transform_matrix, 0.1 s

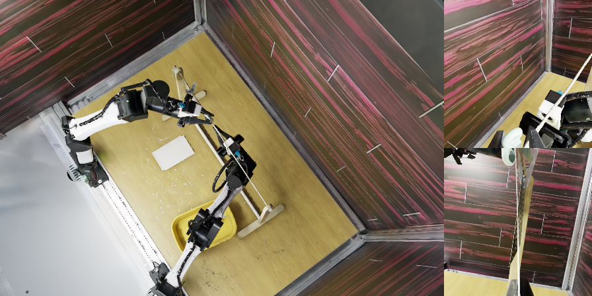R 472 50 314, -12 94 33, 99 7 15, 1. L 450 57 457, 64 -74 -21, -77 -62 -14, 20. Camera 261 -276 1675, 13 19 -97, 82 -58 0
right matrix: -0.114 0.986 -0.118 0.472 -0.347 0.072 0.935 0.050 0.931 0.148 0.334 0.314; gripper: 0.001
left matrix: 0.026 -0.767 0.641 0.450 -0.254 -0.625 -0.738 0.057 0.967 -0.143 -0.212 0.457; gripper: 0.020

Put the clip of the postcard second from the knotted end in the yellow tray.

right matrix: -0.116 0.986 -0.119 0.472 -0.346 0.072 0.935 0.050 0.931 0.150 0.333 0.313; gripper: 0.000
left matrix: 0.088 -0.649 0.755 0.450 -0.216 -0.753 -0.622 0.059 0.972 -0.108 -0.207 0.462; gripper: 0.008
